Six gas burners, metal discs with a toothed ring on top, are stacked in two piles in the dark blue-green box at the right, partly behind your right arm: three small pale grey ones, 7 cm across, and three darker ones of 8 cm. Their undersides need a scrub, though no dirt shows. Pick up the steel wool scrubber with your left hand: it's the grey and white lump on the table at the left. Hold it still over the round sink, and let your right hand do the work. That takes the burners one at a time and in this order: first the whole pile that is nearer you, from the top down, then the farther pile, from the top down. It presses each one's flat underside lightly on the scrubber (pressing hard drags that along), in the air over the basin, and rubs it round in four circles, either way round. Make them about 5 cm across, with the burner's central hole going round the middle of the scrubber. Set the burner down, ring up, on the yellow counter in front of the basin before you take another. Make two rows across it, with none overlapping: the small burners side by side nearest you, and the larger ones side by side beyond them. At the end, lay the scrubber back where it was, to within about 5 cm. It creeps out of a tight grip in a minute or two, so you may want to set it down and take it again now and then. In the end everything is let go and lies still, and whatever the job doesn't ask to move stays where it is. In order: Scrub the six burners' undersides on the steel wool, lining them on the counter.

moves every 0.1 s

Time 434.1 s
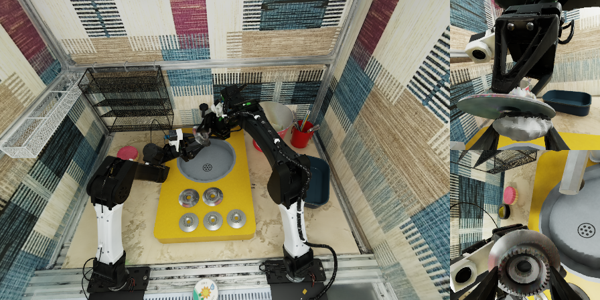C550 R475645398426565519567572516052 L474651395593474525529515406045

R507501461497499500490 L502497500
R511509469497498500490 L500497502
R514515479 L499497502
R515519492 L498497503
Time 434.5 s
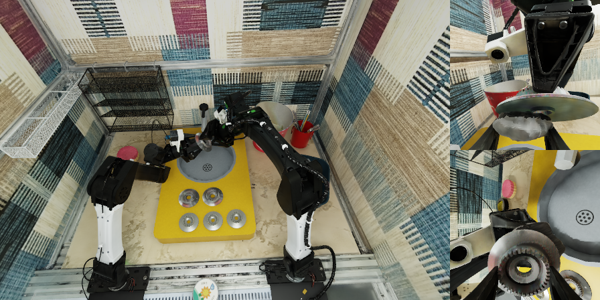C550 R478646389426565519568572515052 L475652395594475524528515405045

R516521500 L498497503
R512518509 L498497502
R508516514 L498497502
R499510519 L498497501
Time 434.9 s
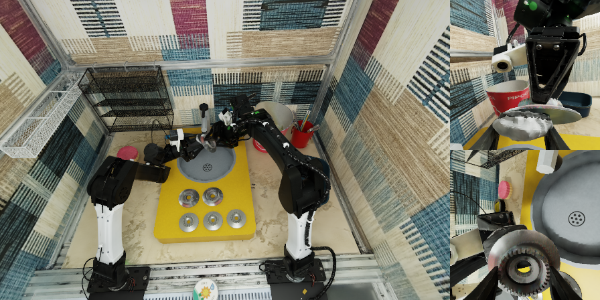C550 R483650393426565518567573514052 L474651395593474526530515406045

R494505522 L499498500
R487497516 L499498499
R484491509 L501498498
R483486497498498499490 L502499497
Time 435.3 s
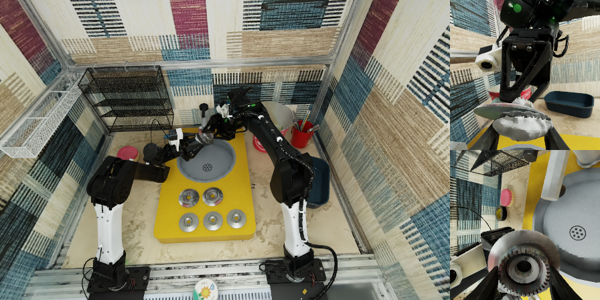C550 R479648401425563520566573516052 L474651396593473526531515406045

R482485488497498499490 L502499497
R485488477496499498490 L502501497
R488492473495499498490 L502502498
R497499470495500498490 L501502498
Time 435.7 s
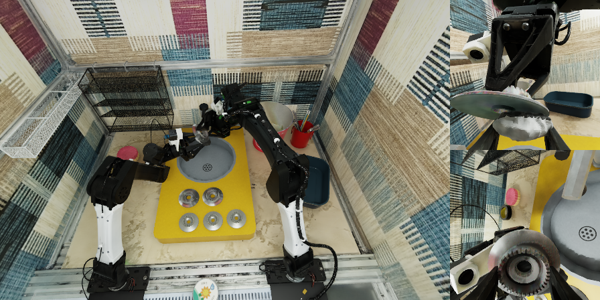C550 R475643399425563519566573517052 L474651395593473525530516406045

R502499463496500498490
R507503461496499499490
R510506464497498500490 L499500503
R513513477 L499500503
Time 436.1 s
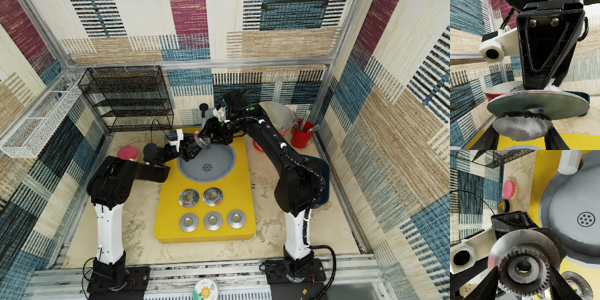C550 R478645390426565518568572515052 L474651395594474523528517405045

R516518488 L499500503
R516519499 L499500503
R515519506 L499500503
R508513512
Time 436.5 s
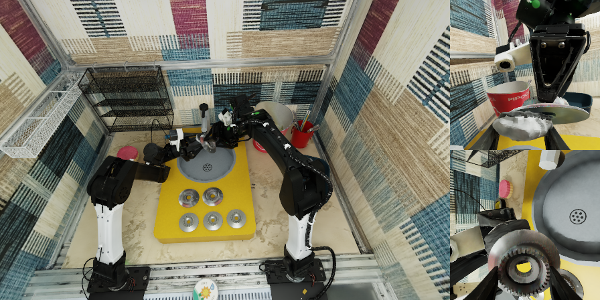C550 R482649390426565518567573514052 L474651395593473525530516406045

R502512519
R495506522
R490500520
R485492510498498499490
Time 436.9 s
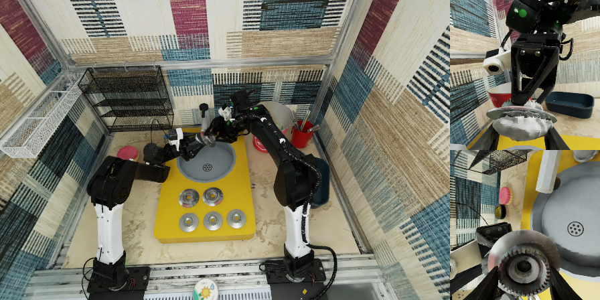C550 R481649399425563520566573515052 L474650396593473526531515406045

R482487502498498499490 L501501498
R481486490497498498490 L501501498
R482486482496499498490 L501501498
R488491475495499498490 L501501498
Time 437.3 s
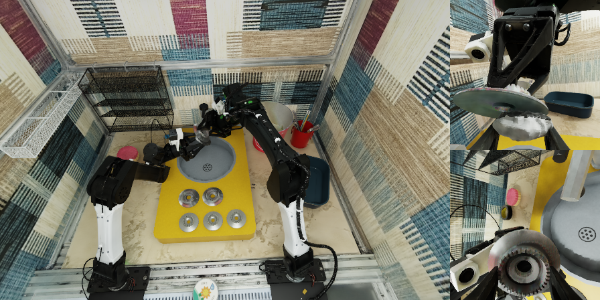C550 R475643399424563519565573519052 L474651396593473526530516406045

R494496472495500497490 L501501498
R502502468495500498490
R507503462496500498490
R512507464497499499490 L499499502
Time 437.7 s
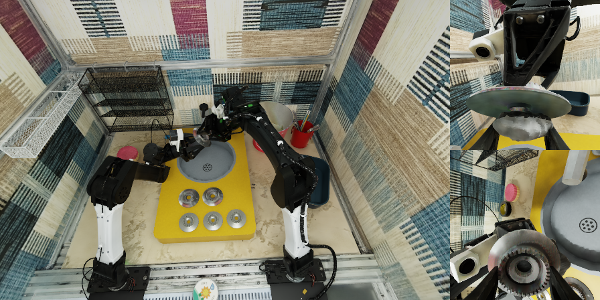C550 R476643394425564519567573516052 L474651395594474523528516405045

R514512472 L499499503
R516516487 L499499502
R517519496 L499499502
R515519506 L499499502
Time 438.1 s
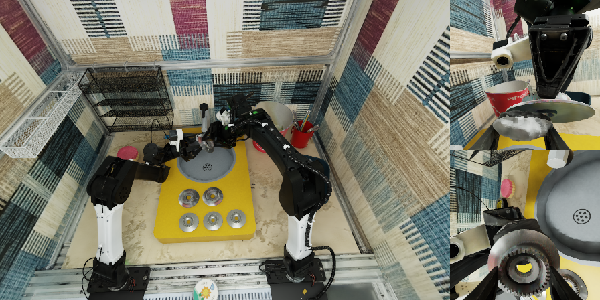C550 R480647389426565518567573515052 L474651395594474524529516406045

R512517511
R504510516
R499507522
R493499521
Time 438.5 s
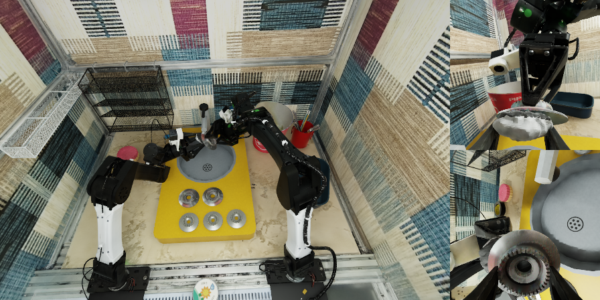C550 R482650396425564519567573515052 L474650396593473526531516406045

R488494514 L500501498
R485488504498498499490 L501501498
R482485495497498499490 L501501498
R484484484496499498490 L501501498
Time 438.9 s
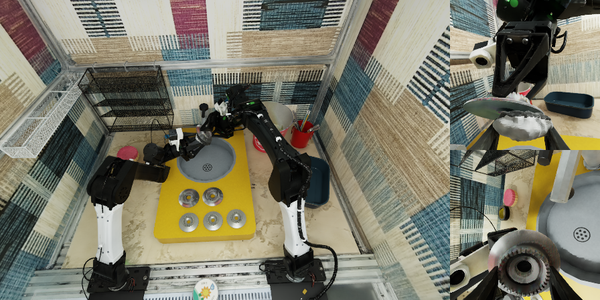C550 R477645400424563519565574518052 L474650396593473526531516406045

R487486478496500498490 L501502498
R494494473495500497490 L501501498
R500497469496501498490
R506500464496500498490
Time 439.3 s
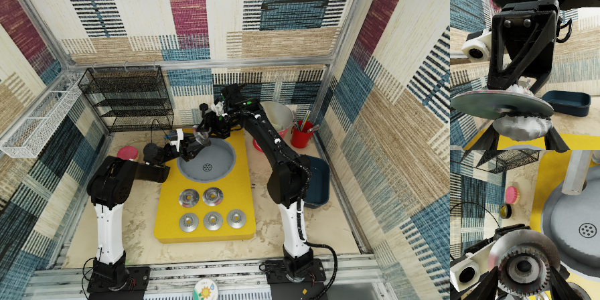C550 R475643397425564519566573517052 L474651395594474524529516406045

R510502462497499499490
R513508471 L499499502
R517513481 L499499502
R518516494 L499499502
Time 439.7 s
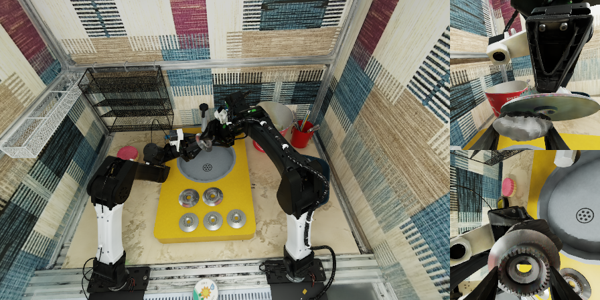C550 R480646389426565517567572514052 L474651395594474524529516406045

R518518502 L499499502
R513514511
R508511516
R499506521
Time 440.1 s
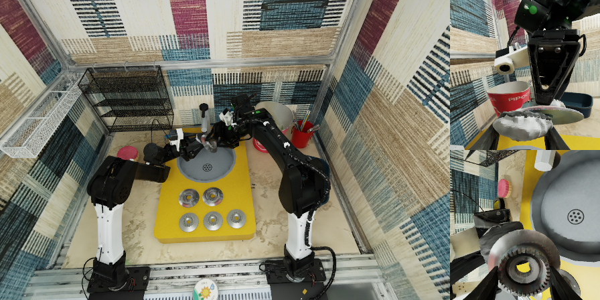C550 R483650392426565517567573514052 L474651395593473525530516406045

R494501523
R488493517
R485488509
R483485498
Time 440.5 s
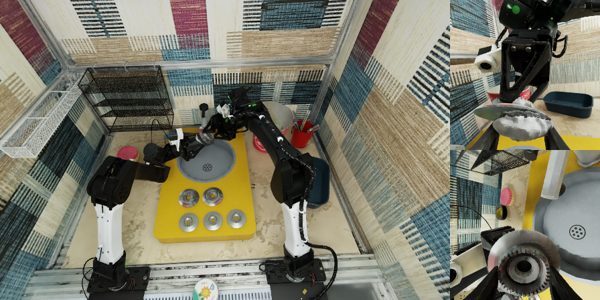C550 R479647401425563519566573517052 L474651396593473526530516406045

R482483490497499499490
R487486479496500498490
R490491475496501498490
R496498480496501497490
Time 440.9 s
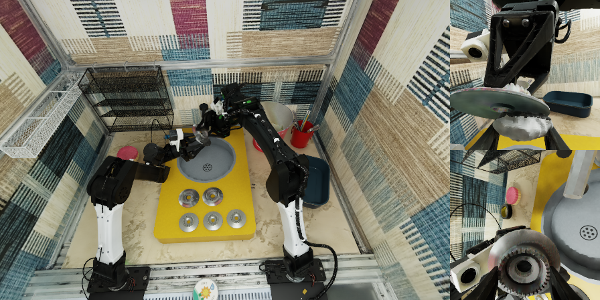C550 R475643398425564518566573517052 L474651395593474525530515406045

R501497475496500498490
R502496472
R504497469 L500498501
R502496475 L499498502
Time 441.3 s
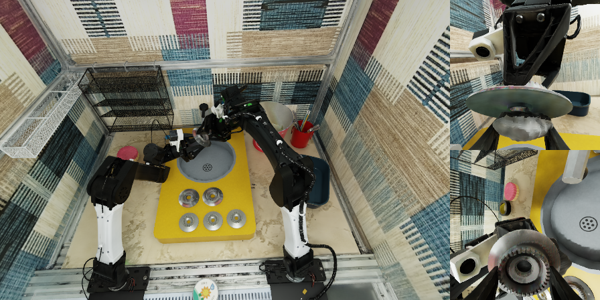C550 R476643394426565517567573515052 L474651395594474524529516405045

R502498481 L499498502
R504500486 L499498502
R506502486 L500498502
R508502485 L500498502
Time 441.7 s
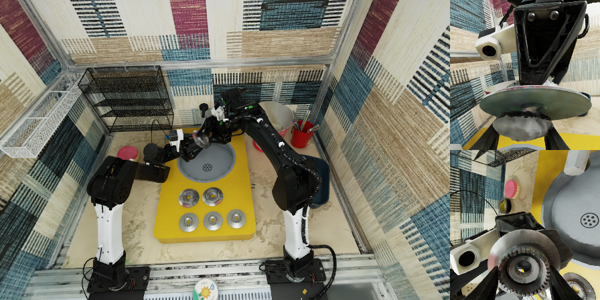C550 R476644391426565517567573516052 L474651395594474524529516405045

R508503485 L499498502
R509503485 L499498502
R508502488 L500498502
R506500490 L500498501
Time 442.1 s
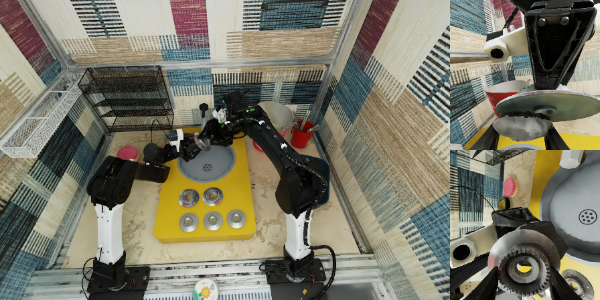C550 R477645389426565517567573515052 L474651395593474525529515406045

R505499491 L500498501
R505499492
R500500500500500500490
R500500500
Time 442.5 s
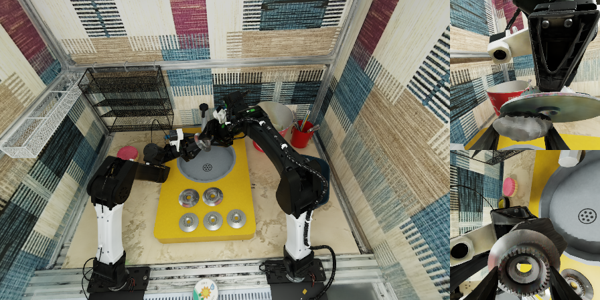C550 R478645389426565517567573515052 L474651395593474525530515406045

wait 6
R510493498
R520486497
R531492475503496491490
R538499454506492482490
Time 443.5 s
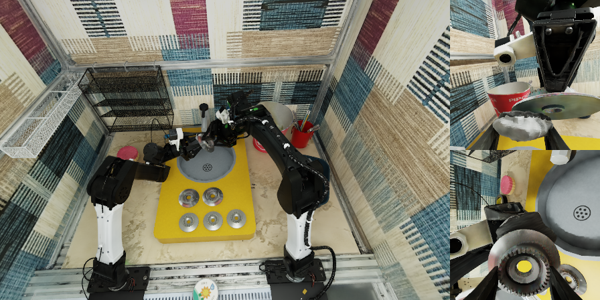C550 R482646386428567515569570516052 L474650396593473525530516406045

R543511436510489474490 L500503499
R545523429512487469490 L500504499
R545544440513486466490 L500504498
R547559454513486464490 L500504498
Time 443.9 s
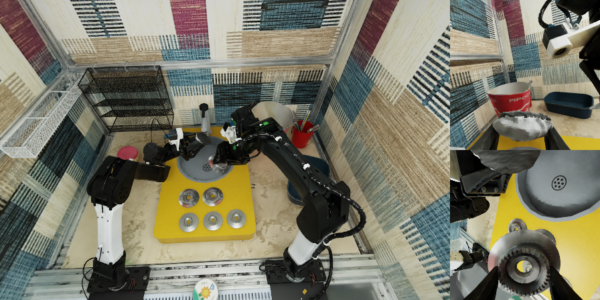C550 R493650366442580514580552530052 L474650396593473525530516406045

R548570472513487464490 L500504499
R548573482514488465490 L500504499
R540561493515488469490 L500504499
R534551499516489473490 L500504499
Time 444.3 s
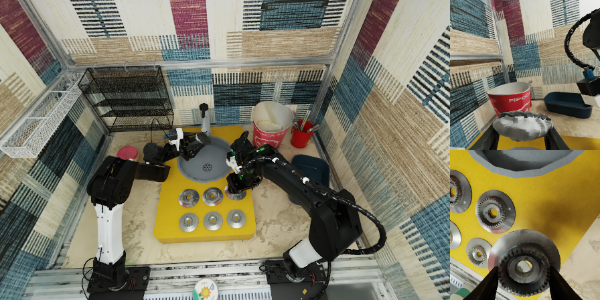C550 R508677353474596512586518547052 L474650396593473525530516406045

R521535508515492481490 L500503499
R512527513513495487490 L500503499
R503520518511498493490 L500502499
R497519521508499496490
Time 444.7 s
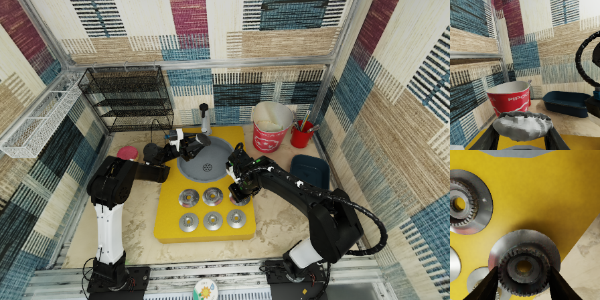C550 R510686354483597519584504554052 L474651395593474525530516406045

R494521520505500497490
R493523518503500496490
R496517512503501497520
R500509508503501497520
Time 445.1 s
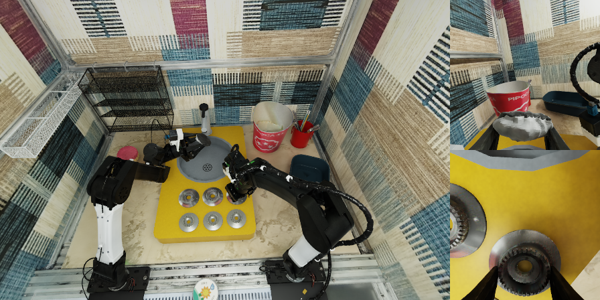C550 R507692358483596521584503555062 L474651395593474525530516406045

R503504505502501497517
R504503503501501497500
R506497501501501496500
R506491501501501496500
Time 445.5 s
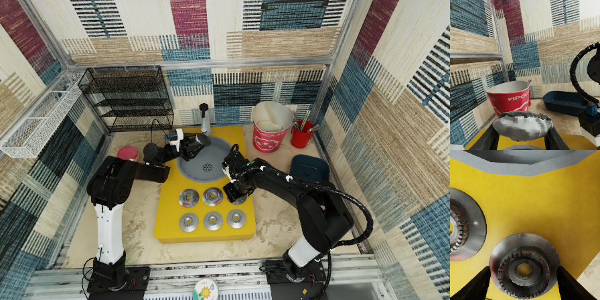C550 R507692358483596522584502554071 L474651395593474525530516406045

R507481497500501497500
R508470494
R508466493
R509466491
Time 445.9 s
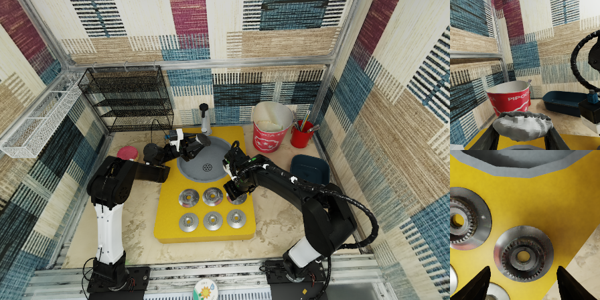C550 R508685358484596522584502554071 L474651395593474525530516406045

R508477492
R507488494500501497500
R506494496499501497500
R505495498
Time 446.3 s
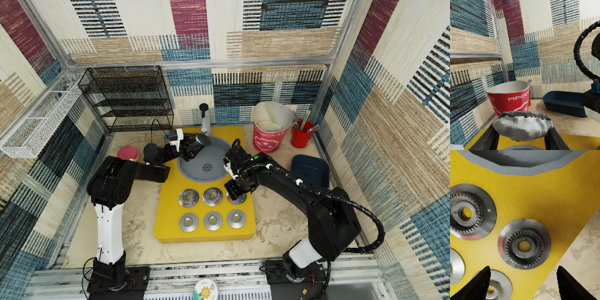C550 R509682356484596522584501555071 L474651395593474525530516406045

R505494500
R504494501
R503494501
R502496501
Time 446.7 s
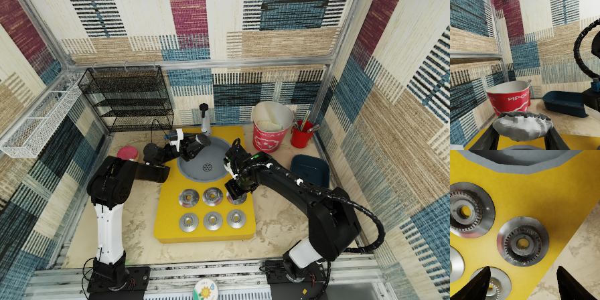C550 R510681356486597522584500554071 L474651395593474525530516406045

R502497501
R501498500
R500498501
hold
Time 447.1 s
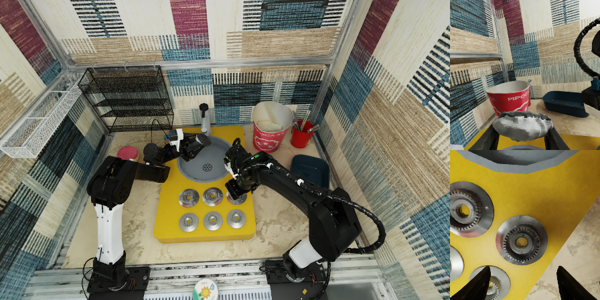C550 R510681356486597522584500554071 L474651395593474525530516406045

hold
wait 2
R510496499 L491503502496497502500
R520492498 L482506503491495505500
R538482497 L465510505484490509500
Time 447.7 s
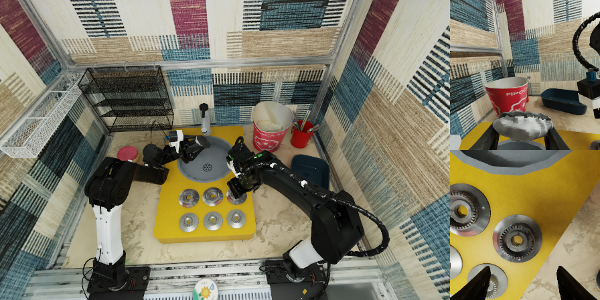C550 R512679356486596523585500553071 L474653394594476526530512405045

R552476495 L451510509479486513500
R558469495498496499500 L440514511475482516500
R557463495497494499500 L438521512471482518500
R548465494497492499500 L440531511468482518500
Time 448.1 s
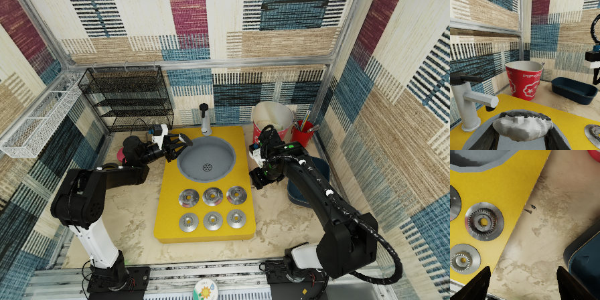C550 R534666359488595528588498547071 L454651395588497547546497411045

R541471492495491500500 L439541511464482519500
R528482489494490500500 L439546509462481519500
R519488489494490501500 L438541507463482519500
R507498491494491501500 L437533504465482519500
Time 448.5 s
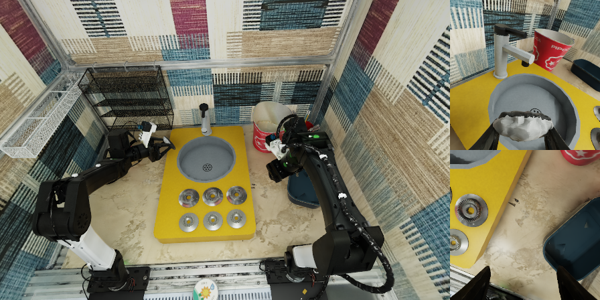C550 R545656359488595528587496549071 L435661399575529559566478428045

R500505493494493501500 L437530501465483520500
R496508495494494502500 L436529498465483520500
R495508497495496502500 L436532496464483519500
R495507499496497502500 L435541495462482518500
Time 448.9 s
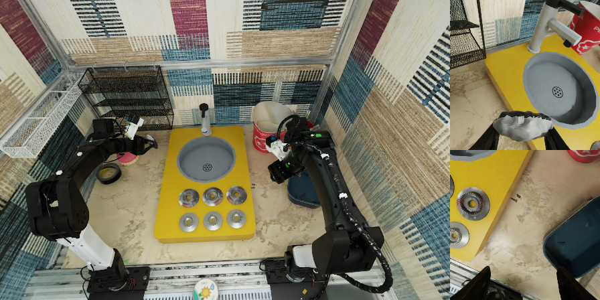C550 R546656357487596526585497552071 L415662401555557560582474449045

R496507500496497502500 L435547492460482518500
R496506500497498502500 L441549491460482518500
R497504500 L446547491461482518500
L458553492462482518500
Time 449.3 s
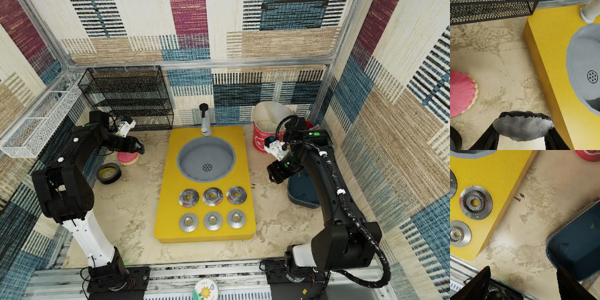C550 R545658358485596523584500554071 L398672403533583545594477474045

L466559493462480517500
L477565494463480517500
L486566494465480517500
L493557494470483514500
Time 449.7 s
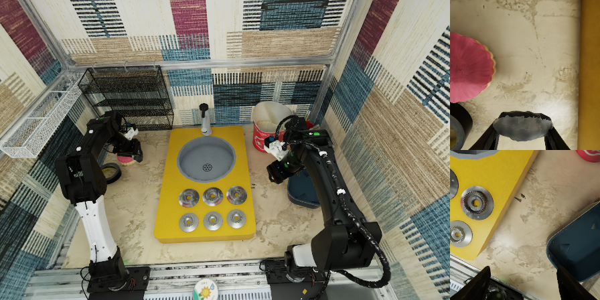C550 R544658358485596523584501554071 L392690405513597520599487496045

L493547492474484512500
L491537490479488509500
L491532489482492505500
L493531487483495503500
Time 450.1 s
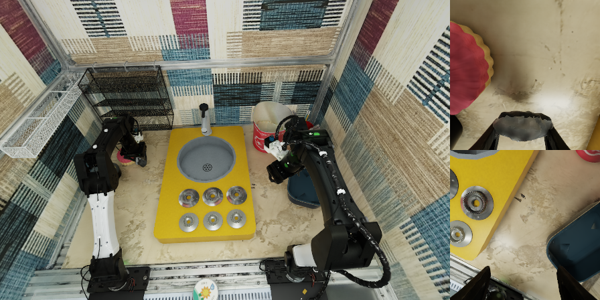C550 R544658358485596523584501554071 L392699406505600506600495506045

L495532487483497501500
L497526487486497500500
L497519486488498500500
L498511486491498500500
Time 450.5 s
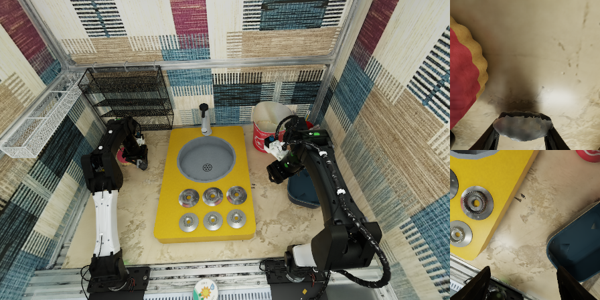C550 R544658358485596523584501554071 L392704405504600498600496507045

L498508490493498500500
L498509491494498500500
L498509492494498500500
L498509492495498500500
